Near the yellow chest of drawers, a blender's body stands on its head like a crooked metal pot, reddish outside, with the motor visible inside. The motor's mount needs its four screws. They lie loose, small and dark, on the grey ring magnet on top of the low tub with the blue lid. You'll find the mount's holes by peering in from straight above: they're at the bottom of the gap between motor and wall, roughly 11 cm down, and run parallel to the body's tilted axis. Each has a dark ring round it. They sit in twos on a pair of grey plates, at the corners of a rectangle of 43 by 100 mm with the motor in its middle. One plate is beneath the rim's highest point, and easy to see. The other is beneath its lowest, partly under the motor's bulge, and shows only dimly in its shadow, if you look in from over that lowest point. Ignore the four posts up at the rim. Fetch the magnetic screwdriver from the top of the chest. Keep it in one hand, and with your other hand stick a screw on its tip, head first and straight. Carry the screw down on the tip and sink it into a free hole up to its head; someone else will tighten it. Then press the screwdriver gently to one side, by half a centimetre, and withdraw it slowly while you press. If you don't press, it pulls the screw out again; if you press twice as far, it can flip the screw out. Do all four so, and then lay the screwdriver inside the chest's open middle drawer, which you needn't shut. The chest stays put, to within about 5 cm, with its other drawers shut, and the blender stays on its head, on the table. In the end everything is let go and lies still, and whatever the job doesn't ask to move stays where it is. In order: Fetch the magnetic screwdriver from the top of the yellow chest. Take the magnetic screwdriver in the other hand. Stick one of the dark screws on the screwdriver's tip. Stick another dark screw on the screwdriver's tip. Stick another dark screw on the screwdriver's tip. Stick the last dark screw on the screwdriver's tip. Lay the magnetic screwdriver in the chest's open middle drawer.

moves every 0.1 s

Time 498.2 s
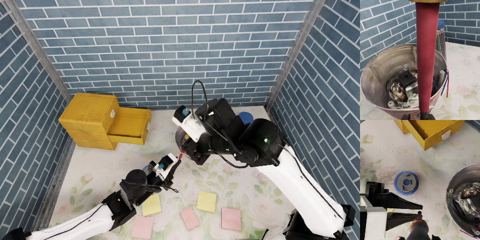C550 R504626328447573544564501577022 L498660333568514572569521431015

R499498503 L493520496496499506500
R500497504501501500490 L490513494497499504500
R501496508503503500490 L484509488496498503500
R503494511504504499490 L480506483495497503500
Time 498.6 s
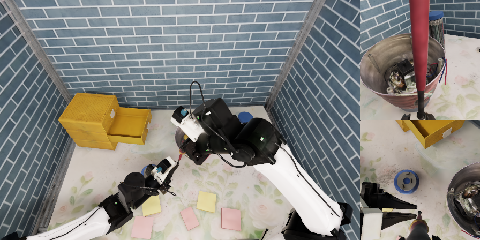C550 R503627329448574543564500577022 L495663331567518572569521430015

R506492517506507499490 L481505488492493501500
R508491522507508498490 L484508494488489500500
R510492528508511497490 L487517503483484500500
R511491532509512496490 L488520508480481499500
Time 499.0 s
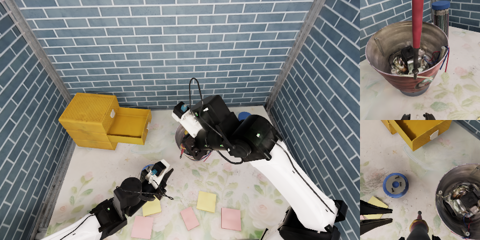C550 R505627334454574549569495572022 L491665327561525575574513435015

R512492533510512496490 L489513511479479497500
R512493534510513496490 L489511513479478497500
R510498532507511496490 L489513513479477497500
R506501531505510496490 L488515511479477498500
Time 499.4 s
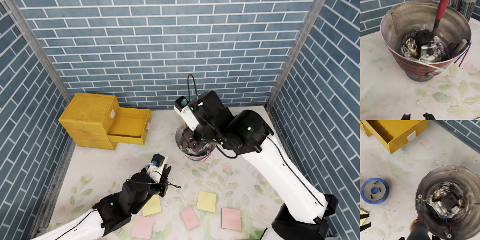C550 R507628343464574557576487564022 L488667330548538579586498449015

R503503525503507498490 L487517510478477498500
R502504518502505498490 L487516509478477498500
R502499510502504500490 L487516509479477498500
R501495507503503501490 L486517508479477498500
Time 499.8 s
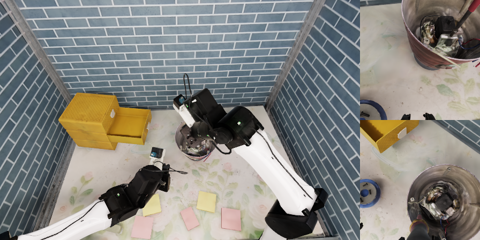C550 R507631347469576557577485562022 L487671333534553577594486468015

R501494506503503501490 L484518508479477499500
R501493505503502502490 L484518508478477499500
R501493505503502502490 L483517508478476499500
R501493505503502502490 L484518507478477499500
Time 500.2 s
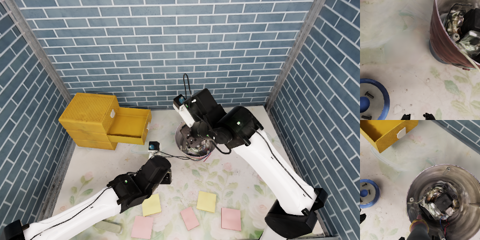C550 R507631347469575558578485561022 L484674336521567571597478492015

R501493505503502502490 L484519504478478499500
R501494504503502502490 L485519503478479499500
R500495503 L486519502477479499500
R500496501 L487518501477479499500
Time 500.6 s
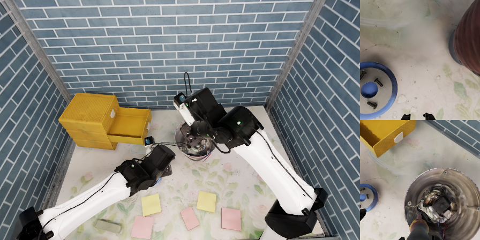C550 R507630349469574560579485560022 L481678339510580560595475517015

R501498500 L487519500477479499500
R501499499 L487519499476479500500
R501499498 L487519498476480500500
R501499498 L487519498476480500500
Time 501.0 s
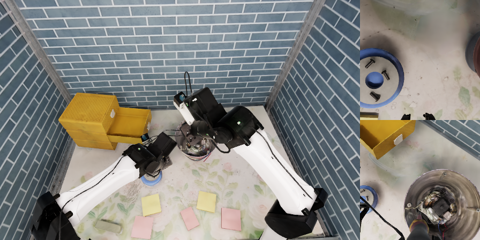C550 R507630349469573561579485559022 L479681342504590544589477540015

R501500498 L486519496475480500500
R501499498 L486519496475480500500
R501500498 L487518495476481500500
R501500498 L488517493477482500500
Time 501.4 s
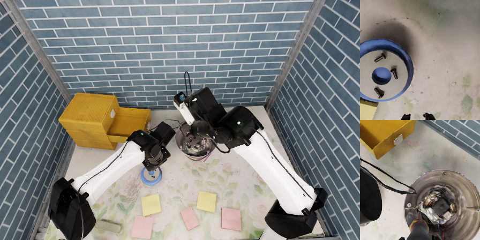C550 R507630349469573561579485559022 L477685344501597526578483560015

R501500498 L489514491480486501500
L490513491482487501500
L491512491482488501500
L491512493482488501500
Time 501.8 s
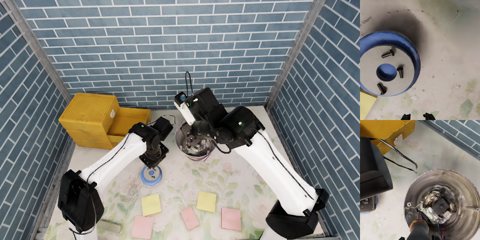C550 R507630349469573561579485559022 L475687345502599513569489572015

L491512493484489502500
L491511492485491502500
L493509490488494503500
L494507491491496503500
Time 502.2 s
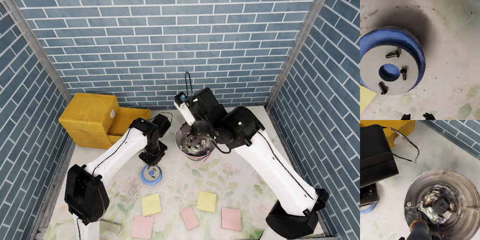C550 R507630349469573561579485559022 L475689346503600505563494578015

L494506491493498504500
L494506492493498504500
L494506492494499504500
L494506493494499504500
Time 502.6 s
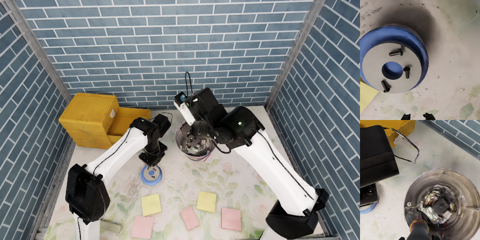C550 R507630349469573561579485559022 L474689345503600503562496578015

L495506494495499503500
L496503496497499502500
L498501498
hold
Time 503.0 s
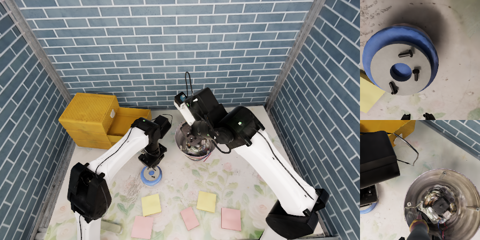C550 R507630349469573561579485559022 L473690343500600499562501579015

hold
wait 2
R500502500 L500503501
R500504500 L499507500
R501510501 L498518500
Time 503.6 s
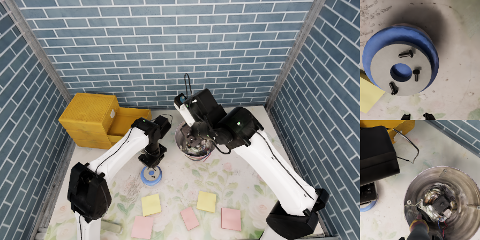C550 R508632348470575559579484559022 L473691343500600498561501579015

R501512502 L496527500
R500517504 L497528502
R499518506503501503490 L499524505503501498500
R498521508503501503490 L502517506504501498500
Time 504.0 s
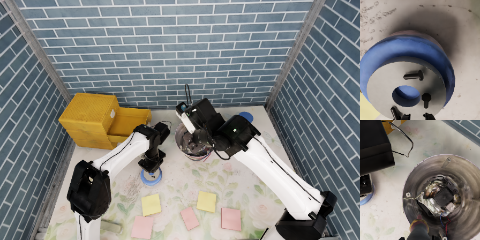C550 R509641347472577558579484559022 L471700342499600496560504580015

R497521510504501503490 L502514505504501498500
R497520511504501504490 L503509505503501498500
R498518512504501504490 L502507503502502499500
R498514513505502504490 L501504503
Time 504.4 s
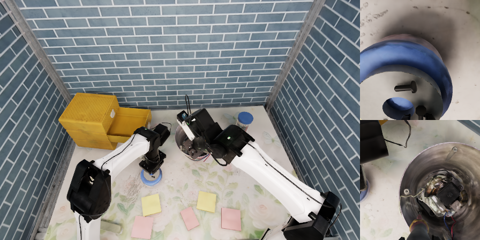C550 R510651348473577558580484558022 L472703343500600498560502580015

R497511513505501504490 L500504501
R496505511504501504490 L500504500
R497503511504501504490 L500504500
R498502511504501504490 L499504500
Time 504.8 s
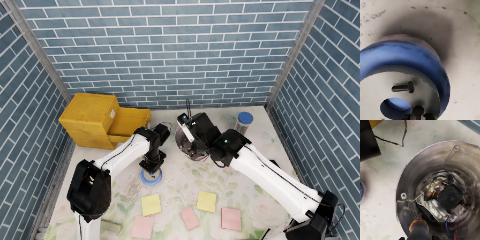C550 R510656351473576559581484557022 L472703343500600498560501580015

R499505509503501503490 L499504499
R499504509502501502490 L499504499
R498502508502500502490
R498502508502500502490
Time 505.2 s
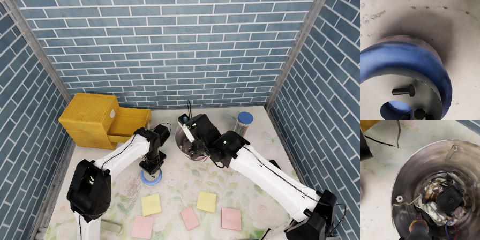C550 R511658352473575560581484556022 L472704343500600498561501579015

R498504507
R498504506
R498503506
R498502505
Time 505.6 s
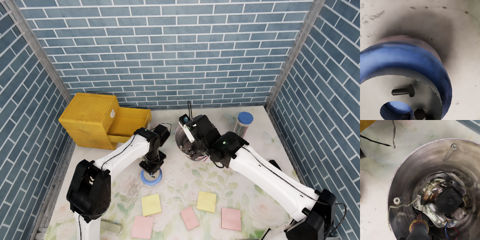C550 R511659353473575561582484555022 L472704343500600498562501579015

R497501504
R497499503
R497499503
R497499502
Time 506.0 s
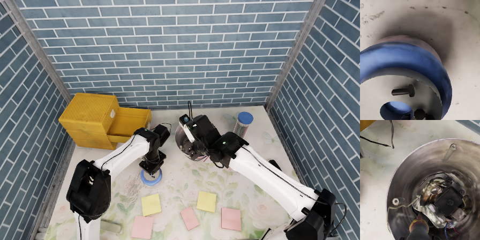C550 R511660354473574561582484555022 L472704343500600499562501579015

R497499502
R497499502
R498500502
hold
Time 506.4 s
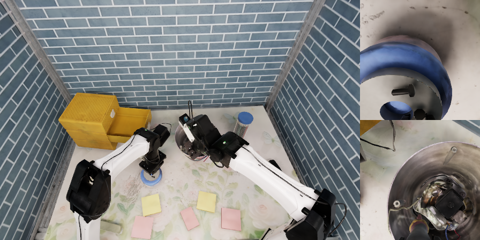C550 R510659354472574561582485555022 L472704343500600499562501579015

hold
hold
hold
hold
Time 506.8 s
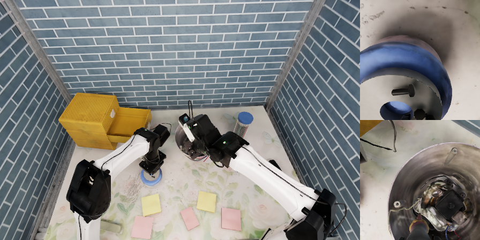C550 R510659354472574561582485556022 L472704343500600499562501579015

R499502501 L500500500500500500484
R499504501500501500490 L500500500500500500484
R499505501 L499500498499500501495
R499508501 L499500498
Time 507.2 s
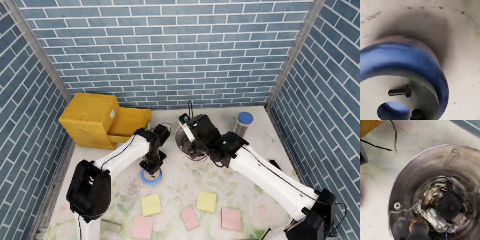C550 R510659354471573562582485556022 L472704344501600499562500579003

R500508500 L499500498
R500506500 L499500498
R500504500 L499500498
R500504500 L499500498
R500504500 L499500499
R500504500
R501504500 L498500499
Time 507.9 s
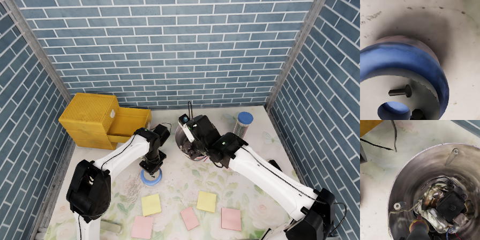C550 R510660354471573562582485556022 L472704343501600499562500579003

R501504500
R501503500
hold
hold
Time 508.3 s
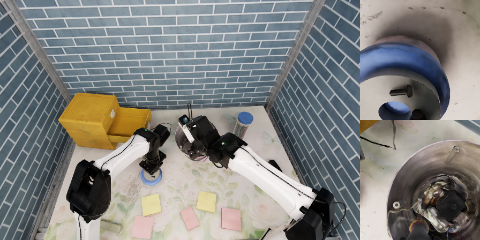C550 R510661354472574561582485556022 L472704343501600499562500579003

hold
hold
hold
R500501500500501501490
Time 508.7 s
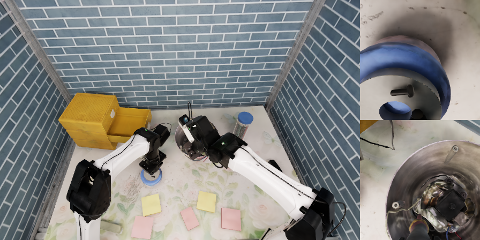C550 R510661355473574562582485555022 L472704343500600499562501579003

R500503500
R500503500
hold
hold
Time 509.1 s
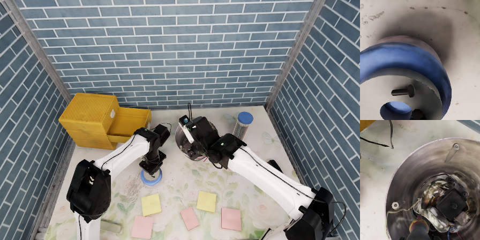C550 R510662355473574562583485554022 L472704343500600499562501579003

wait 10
R500500500
R500502500
hold
hold
hold
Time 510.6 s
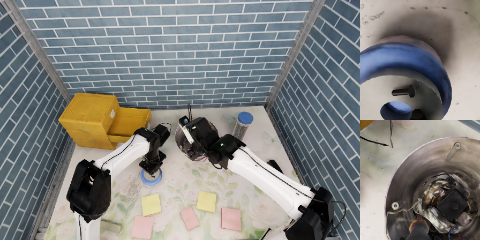C550 R510663355473574562583485554022 L472704343500600498562501579003

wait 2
R500501500 L500497500
R500503501 L500495500
R501506500501501501490 L500487499
R503507500501502502490 L501479500
R507506497501506505490 L504473501505502499498
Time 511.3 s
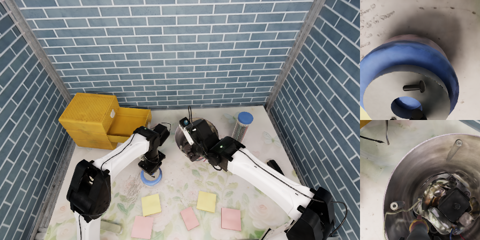C550 R511665355472573563583486553022 L471702342498600496561504579003

R510505495501510508490 L506471502508505499498
R512506494500513511490 L508474500513510499498
R513507495499516512490 L511471501518514499498
R514507495499517512490 L515469501523517498498
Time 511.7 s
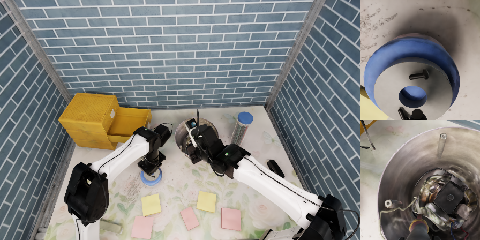C550 R514665354472568568590494543022 L471699340495600501568503574003

R514508494499518513490 L517470504526519497498
R514509493499519513490 L517473507527520497498
R514509493498519513490 L518474510528520497498
R515510493498520512490 L520473512528520497498
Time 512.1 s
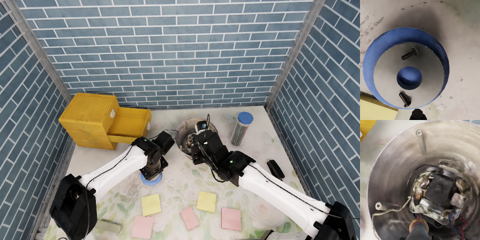C550 R517666353475563573596508526022 L473696337494598519581494558003

R514510492498520512490 L521472512529520497498
R514512491499520512490 L521471512529520497498
R514513490498519512490 L521470512529520496498
R514513490498519511490 L522468512529521496498
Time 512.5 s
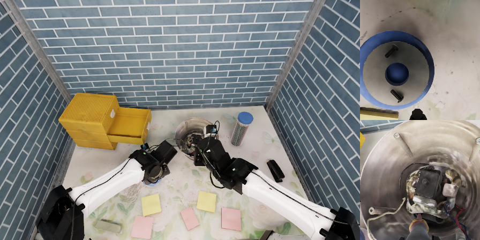C550 R521667351479559578597523508022 L475694336497593537592488538003

R513514490498519511490 L523467512529521495498
R513515489498519511490 L524465512530521495498
R513516488498520511490 L525464511530521494498
R510513491498517509490 L525463511530521494498
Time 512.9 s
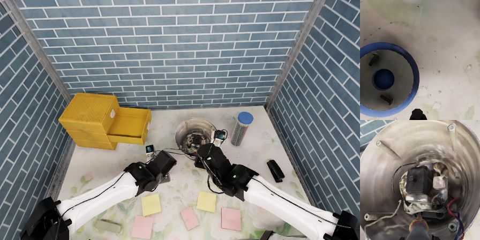C550 R523668348485556582592537491022 L478692335504585553598486515003

R507511493497514506490 L526462511530521494498
R504506497497509503490 L526460511530521494498
R502503500497506500490 L527459510530521493498
R501501501497503497490 L527457508530521493498
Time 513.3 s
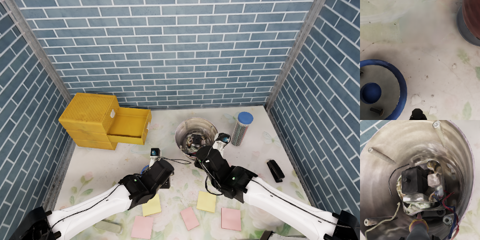C550 R524669348488555582589543483022 L480691335513576564599488495003

R500500501497502496490 L528456507530521492498
R500499500498501496490 L528454506530522492498
R500498500498501496490 L528453506530522491498
R498494501498497494490 L529452504530522491498
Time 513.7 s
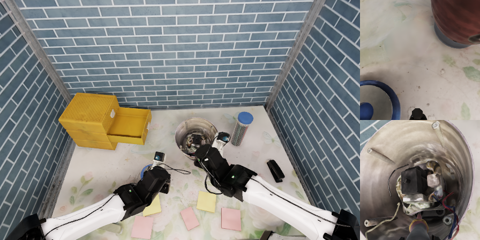C550 R524668348489557582589543482022 L483689336525562574596496471003

R496489502498494492490 L530451502530523490498
R493483504498488487490 L531449500530524490498
R491480505497482483490 L530448499530525489498
R489478503497478481490 L530446498530526489498
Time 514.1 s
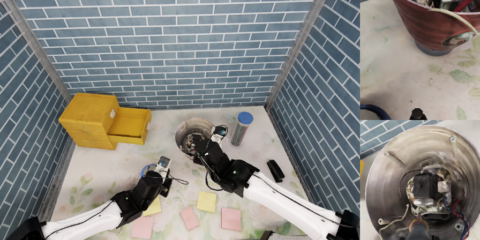C550 R522661349486557581593536491022 L488687335540550577587505451003

R490477501496476480490 L529445497530526489498
R490473497496474481490 L527443497530525489498
R490468494496473483490 L526443496530524489498
R491466492495473485490 L523446495526520489498
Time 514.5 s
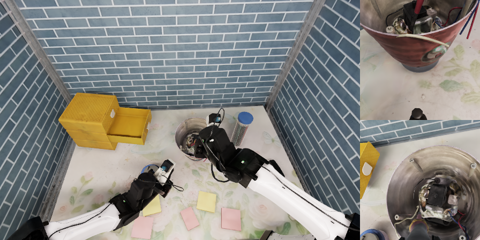C550 R519648350476558578596524512022 L492683335555538575575516436003

R491465492495474486490 L520451494522517489498
R492477493495478488490 L517456494517513489498
R492480492494479488490 L513461495514509489498
R492479491494478487490 L510465496511507489498
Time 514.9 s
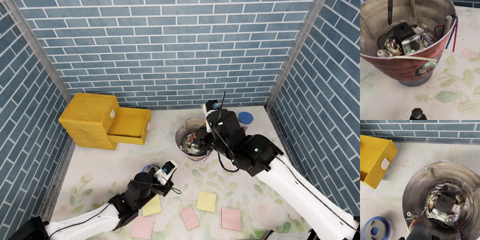C550 R518635349466560573594517530022 L495679335562531572569521431003

R491478493495480489490 L509467496510505489498
R488479486495477489490 L508468497509505490498
R485485478494475488490 L508469497509504490498
R479494469494473487490 L507470497508504490498
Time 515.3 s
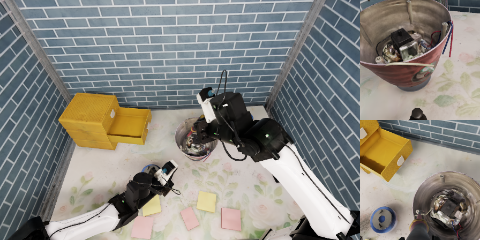C550 R515623347458562566588511546022 L496677334564528571568521430003

R477503464495473487490 L505473498507503491498
R480511465494477488490 L503478499506501493498
R481511470495480490490 L502484500504500495498
R484509476496483492490 L500492501502500498498
